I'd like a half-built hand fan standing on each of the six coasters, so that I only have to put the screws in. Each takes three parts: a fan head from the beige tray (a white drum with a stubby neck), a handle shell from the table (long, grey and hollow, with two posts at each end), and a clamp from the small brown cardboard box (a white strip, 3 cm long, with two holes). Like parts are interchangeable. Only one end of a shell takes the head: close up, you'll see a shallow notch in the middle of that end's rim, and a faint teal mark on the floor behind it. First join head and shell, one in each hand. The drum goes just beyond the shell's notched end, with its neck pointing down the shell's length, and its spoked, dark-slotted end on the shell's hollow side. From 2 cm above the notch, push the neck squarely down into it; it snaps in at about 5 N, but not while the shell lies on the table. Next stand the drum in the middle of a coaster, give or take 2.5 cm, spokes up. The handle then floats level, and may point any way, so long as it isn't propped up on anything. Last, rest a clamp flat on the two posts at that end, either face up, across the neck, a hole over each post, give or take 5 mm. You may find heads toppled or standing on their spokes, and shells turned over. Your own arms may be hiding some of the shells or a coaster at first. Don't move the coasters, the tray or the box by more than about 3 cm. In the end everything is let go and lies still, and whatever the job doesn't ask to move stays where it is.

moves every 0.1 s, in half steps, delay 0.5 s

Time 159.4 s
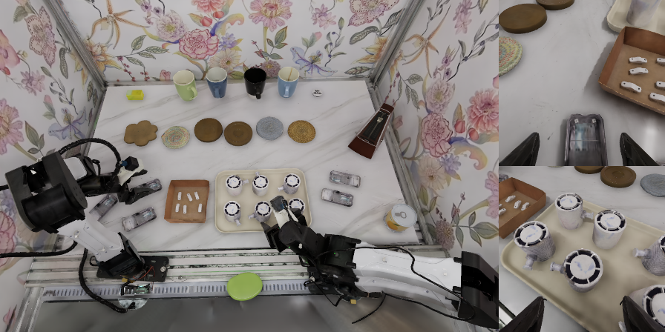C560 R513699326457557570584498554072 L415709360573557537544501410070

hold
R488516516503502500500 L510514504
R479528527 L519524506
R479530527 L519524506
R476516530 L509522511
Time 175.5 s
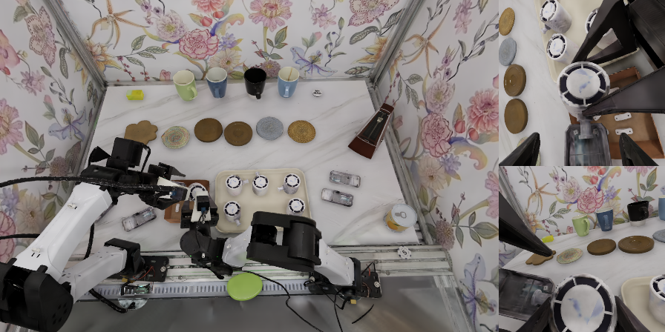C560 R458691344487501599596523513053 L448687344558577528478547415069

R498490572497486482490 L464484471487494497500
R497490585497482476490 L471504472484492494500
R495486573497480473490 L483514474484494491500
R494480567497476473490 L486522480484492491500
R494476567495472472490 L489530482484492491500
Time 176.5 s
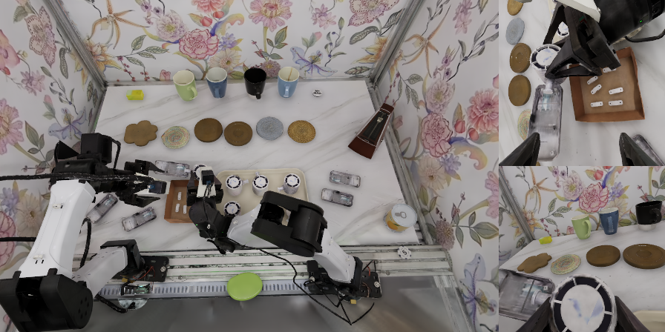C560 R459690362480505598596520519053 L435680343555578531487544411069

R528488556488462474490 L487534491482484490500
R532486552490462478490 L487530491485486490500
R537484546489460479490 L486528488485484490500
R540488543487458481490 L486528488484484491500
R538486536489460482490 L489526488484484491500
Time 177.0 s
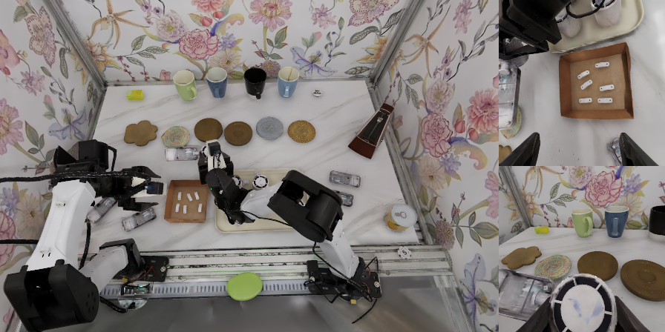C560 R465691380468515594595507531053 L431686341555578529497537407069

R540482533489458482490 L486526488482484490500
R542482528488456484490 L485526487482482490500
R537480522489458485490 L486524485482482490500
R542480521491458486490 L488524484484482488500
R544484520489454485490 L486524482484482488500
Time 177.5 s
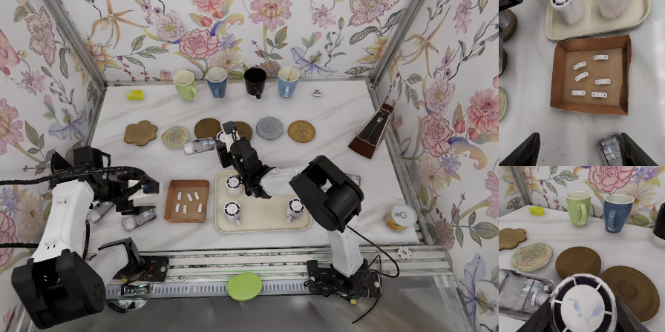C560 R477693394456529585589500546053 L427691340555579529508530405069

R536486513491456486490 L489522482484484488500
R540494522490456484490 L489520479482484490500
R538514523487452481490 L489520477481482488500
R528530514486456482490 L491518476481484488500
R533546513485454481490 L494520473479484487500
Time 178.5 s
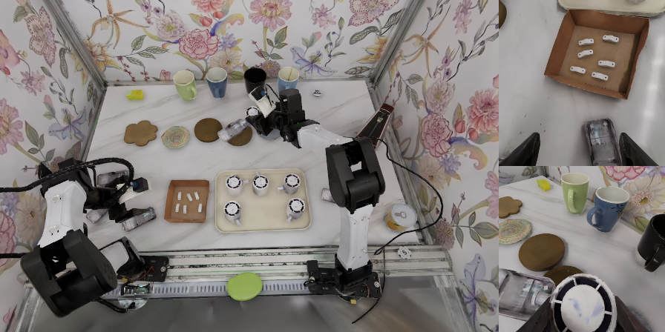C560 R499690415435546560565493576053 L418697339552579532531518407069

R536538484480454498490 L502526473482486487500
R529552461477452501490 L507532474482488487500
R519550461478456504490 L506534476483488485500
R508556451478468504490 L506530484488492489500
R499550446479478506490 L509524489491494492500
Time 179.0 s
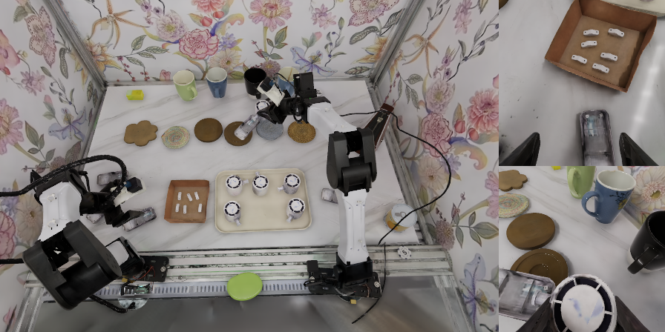C560 R508693427428553545547490588053 L414699337552579534543511410069

R488540450483484507490 L512522492492498493500
R486536458485486508490 L512520492492498493500
R488534465486490507490 L512518492492498493500
R485526471491490508490 L514516491492496493500
R488532471488492508490 L514516491492496493500
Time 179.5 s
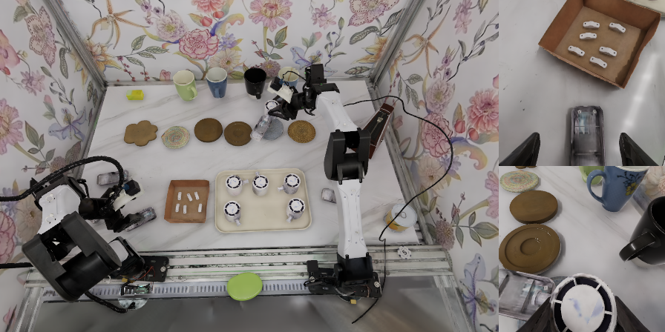C560 R516699429423557529530491595053 L414704334553578533548504413069

R488534471488492508490 L514516491492496493500
R487528473491492508490 L514512491492498493500
R488524474491492508490 L514510491492498493500
R488520474489492506490 L512508489491498492500
R487512475491492508490 L513508488491498492500
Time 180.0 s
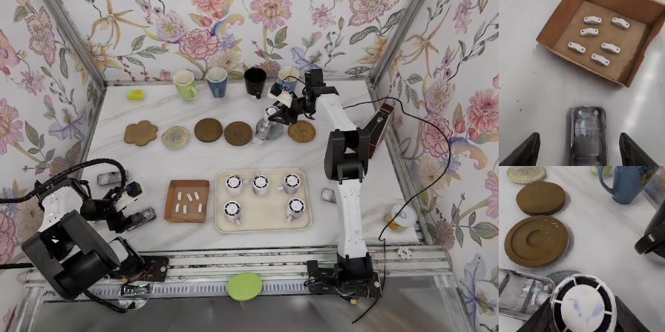C560 R516704427422557526527494596053 L414706335552578533549504413069

R487512475491492508490 L513506488491498492500
R487512475491492508490 L513506488491498492500
R489512477489492506490 L512504489492498493500
R492514479490494505490 L508504491494498495500
R495512485490498502490 L507500492495498496500
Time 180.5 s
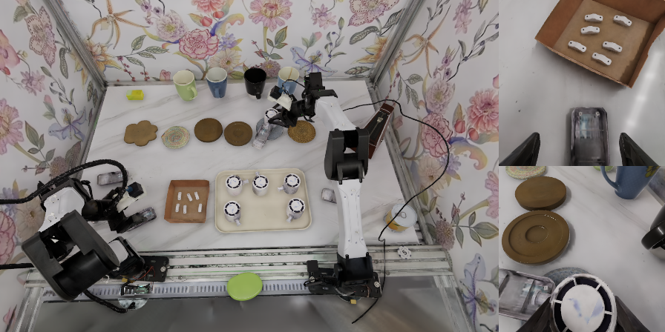C560 R516706426422558525527494596053 L414707335552579533549505413069

R498504493 L504500495
R498500496 L503498497
hold
hold
hold
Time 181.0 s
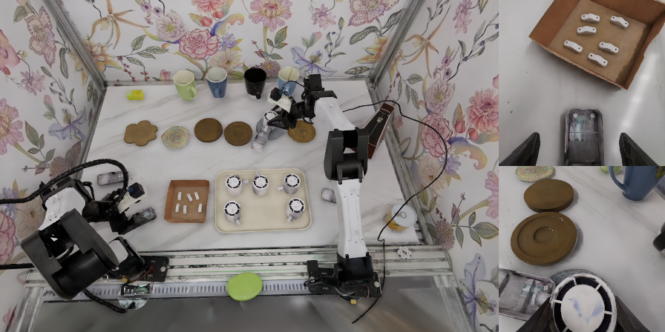C560 R515708424420556521524497597053 L415708334554578532550501413069

hold
hold
R502500501
R502502501
R502504501
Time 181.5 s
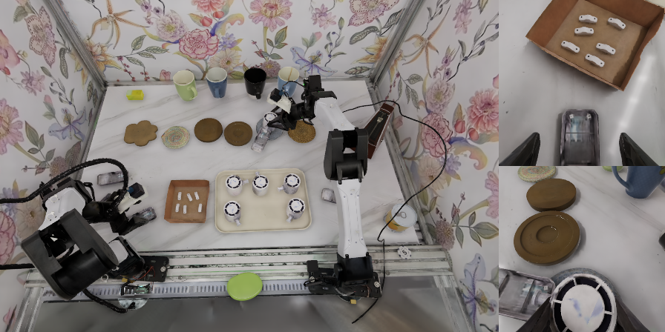C560 R515708423420556520524499597053 L415708333554578531550499413069

R500506500
R502508501
R502508501
R500500500500500500490
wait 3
R500500500500500500514
hold
hold
R500500500500500500488
R502500501500500500487
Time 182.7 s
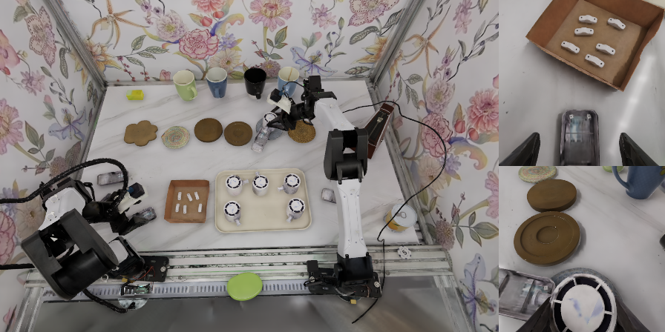C560 R515708423419555520524499597053 L415708333554578531550499413069

R502500501500500500492
hold
hold
hold
hold
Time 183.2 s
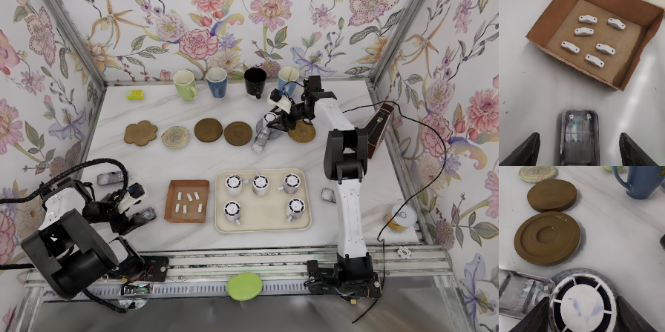C560 R514708423419555520524499597057 L415708333554578531550499413069

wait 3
R500500500500500500518 L506516505
R500500500500500500518 L513532509
R499500502501500498511 L516546509
L515556508
R504480501 L505548510
R513460501 L499540510
R515446498 L495524509
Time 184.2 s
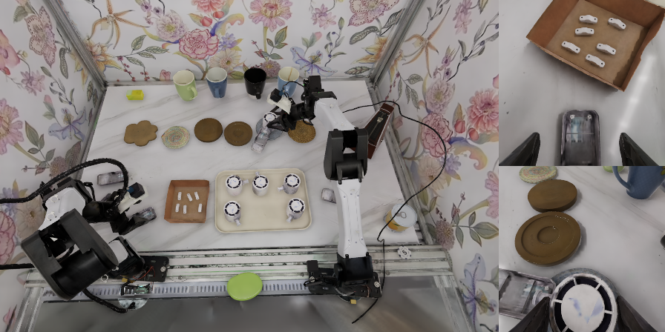C560 R514708423419555520524500597066 L416709334554578531549500413069

R515444495 L498516506
R517452493 L500510503
R515460495 L501510498
R517460496 L504510495
R514464496 L505510494
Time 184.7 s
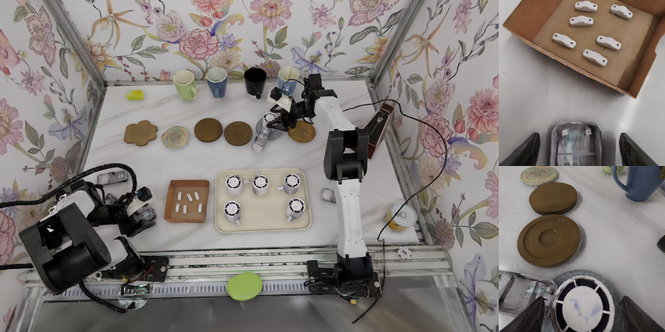C560 R514705423419555520523500597071 L418716334555578530549499413069

R514462496 L504508495
R513462498 L501504498
R513462498 L500504497
R513462498 L500504497
R513468498 L500504494
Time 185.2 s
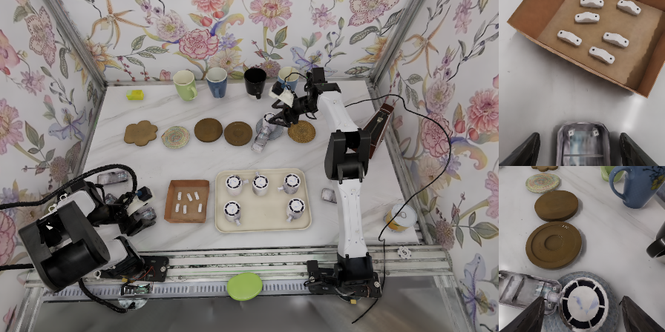C560 R516700423419556519523501597071 L418717335554578531550501413069

R511476499 L500504494
R510482498 L500504494
R508488499 L500504494
R508492499 L500504494
R508492499 L500504494
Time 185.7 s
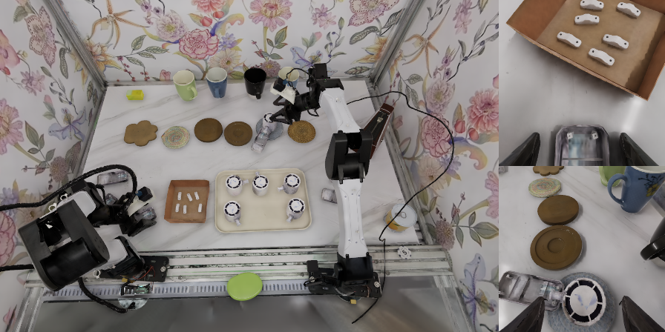C560 R517695422419556519523500597071 L418717336555577532550500413069

R507492501 L500504494
R504492501 L500504494
R501492498 L500504494
R498492499 L498504496
R498492499 L500504494
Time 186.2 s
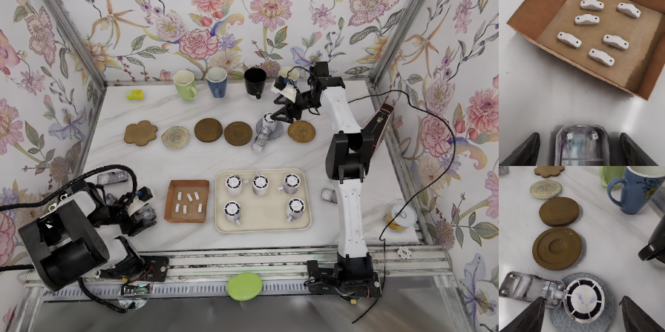C560 R517694422419556519523500597071 L418717336555577532550500413069

R498492499 L500504494
R498492499 L500504494
R498492499 L500504494
R498494499 L500504494
R498494499 L500504494
R498494499 L500504494
R498494499 L500504494
R498494499 L500504494
R498494499 L500504494
R500496500 L500504494
L500504494
L500504494
L500504494
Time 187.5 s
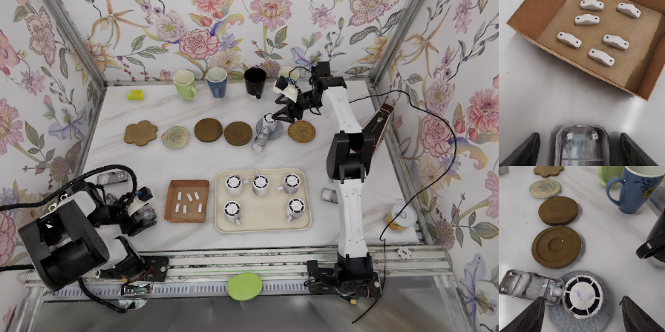C560 R518694422419556520523500597071 L418717336555577532550500413069

R515484489500502500500 L500504494499500502460
R530466475500504500500 L500504494499500502460
R546448460500508500500 L500498494496500502460
R557434457506510500500 L500490494496500502460
R557436459508510499500 L498486496496500502460
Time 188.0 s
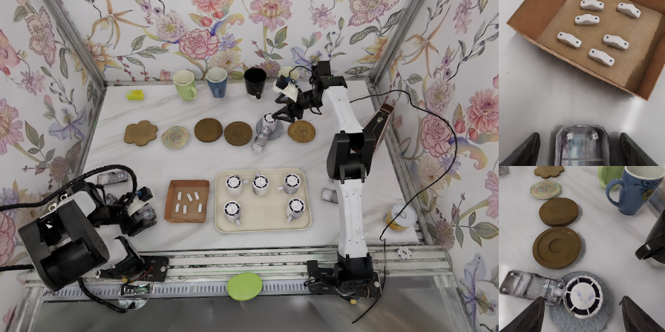C560 R518693422419556520523499597071 L418717336555577532550500413069

R551450454508508499500 L497478497497500500460
R545464449506508500500 L497470503
R543474439503508500500 L495464509
R534480458504506498500 L492464515506500502490
R533482457506506500500 L491462519507498504490
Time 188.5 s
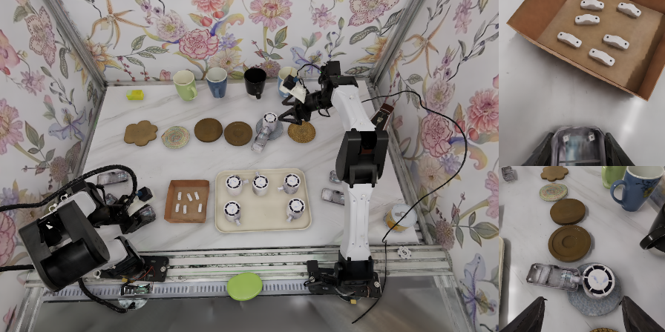C560 R524685414420556521527503596071 L418717335554578532550500414043

R531486450506506500500 L493458520506496502490
R534494431501508498500 L493454523506496502490
R529490451504506498500 L491460522507496501490
R527492452507506498500 L492466525506494502490
R525502445504506498500 L493472526504490501490
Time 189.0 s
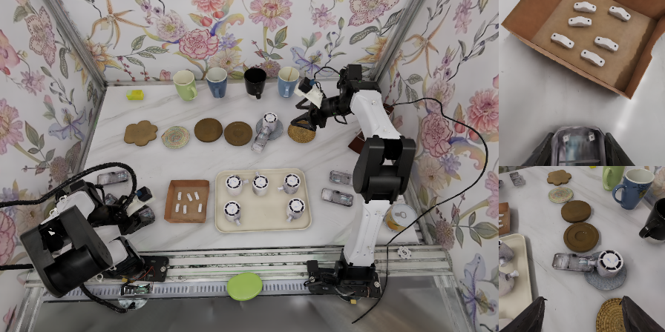C560 R532676402421556526532501595071 L419715333554579529550497414043

R528512426500508500500 L491472535506488502490
R523506446501506498500 L490474536507488504490
R519508448504506498500 L487476542509488505490
R516516442504506498500 L484476545512486505490
R518526425500508500500 L483476549513484506490
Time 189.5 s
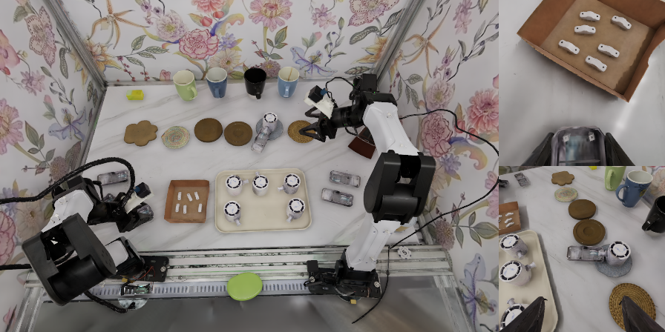C560 R537673389423556530536500593071 L418712334553579530553496415043

R516518445501506498500 L485476548513486506490
R514520451504506498500 L486478549514486505490
R511530445501506498500 L486480549513486503490
R511542430498506499500 L486480552513484503490
R511530448 L489480546513486503490
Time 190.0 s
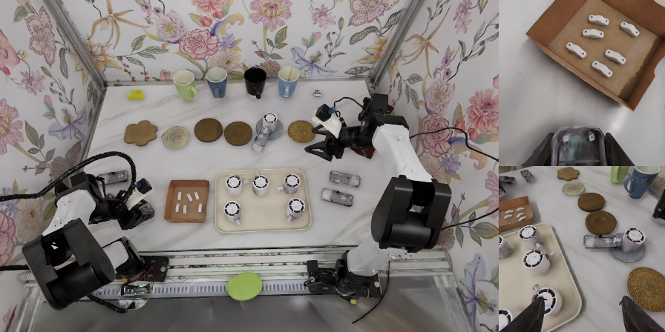C560 R541674374424556534541500591071 L419711336551581530558494419043

R508532451501506498500 L490484547514486502490
R505540449500506500500 L490488547514486502490
R504552432497508500500 L492490549516484500490
R504540450 L490490545514488502490
R503542454501506498500 L491498540514490502490
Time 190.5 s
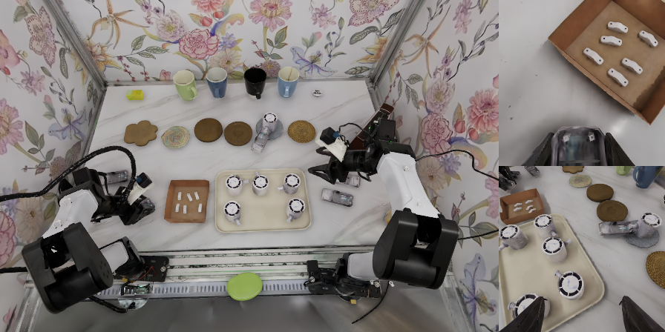C560 R543678359426556537544499590071 L418711340547581534565494424043

R501548456 L491504537514494502490
R500554449498506499500 L494510532514496502490
R500546457 L492508533514496502490
R502538467500504500500 L492502533516498503490
R503536476 L491496532516500503490
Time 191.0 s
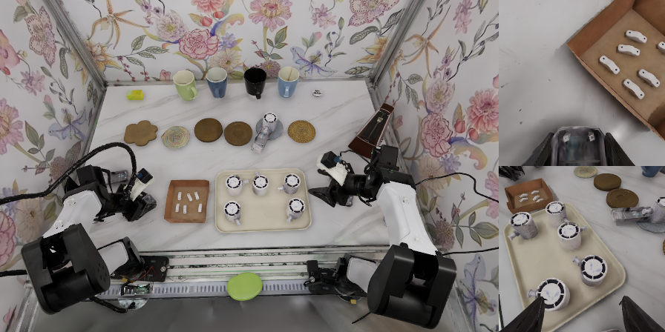C560 R543685346428556540548499588071 L418712344544581539571495430043

R502534480497504500500 L492494530516500503490
R499528483 L492492527514502505490
R501522487 L493494526513502503490
R501520490 L494494522511502502490
R502520491 L494496519510502504490
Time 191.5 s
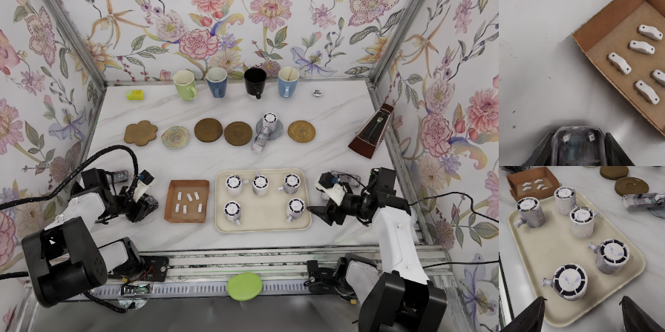C560 R542693336429556543551498586071 L418717345544581540573494432043

R501520490497504500500 L497498516509502502490
R502522489 L495500514509502502490
R502518491 L497500513507500504490
R504514498 L496500510506500502490
R504510501 L496500507
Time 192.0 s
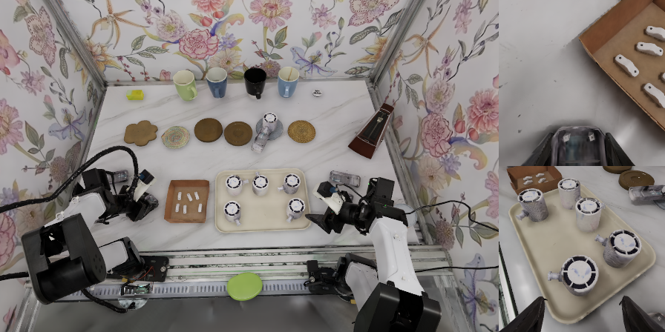C560 R542697333430556544552498586071 L417717347543580542573496432043

R504508501 L496500507
R504508501 L495500506
R503508500 L495500506
R502508501 L495500506
R500506500 L498500506
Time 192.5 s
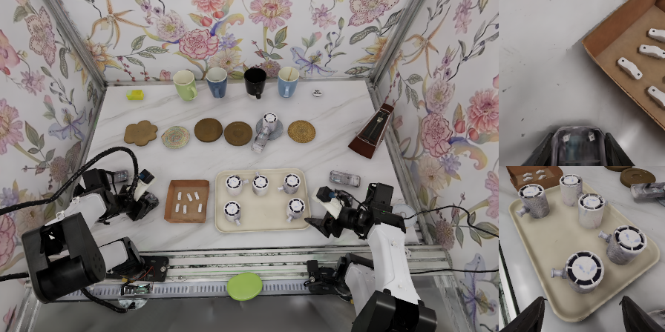C560 R541698331430556545552496585071 L417717348543578544573498432043

R500504500 L498500506
L496500505
L496500505
L496500505
L496502505503500503528
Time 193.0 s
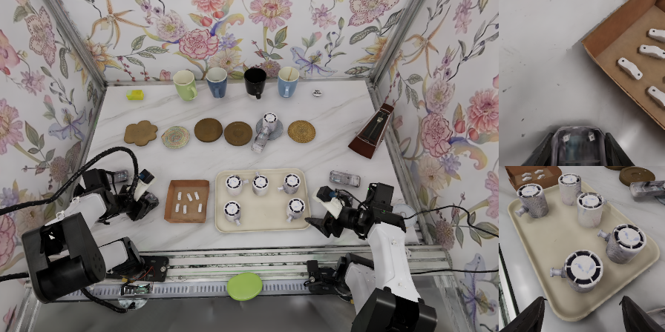C560 R542699331431556545553497585071 L417717348543578544573498432043

L496504505503500503528
L496504505502500501525
L495504503
L490482499
L485460492
L482430487503502497500
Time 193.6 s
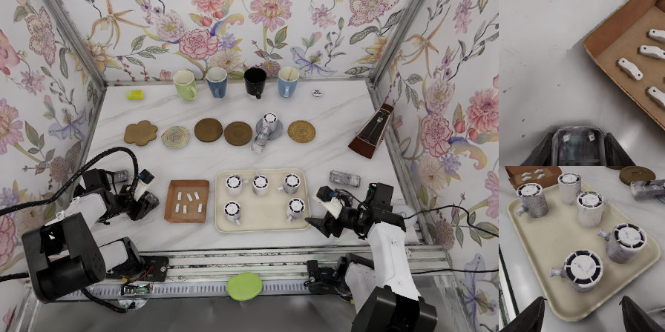C560 R542699331431556545553497585071 L417717348543578545573499432056

L484402488514504491500
L491418498527508481500
L504446501536510471500
L514476502534512471500
L516486506533512478500
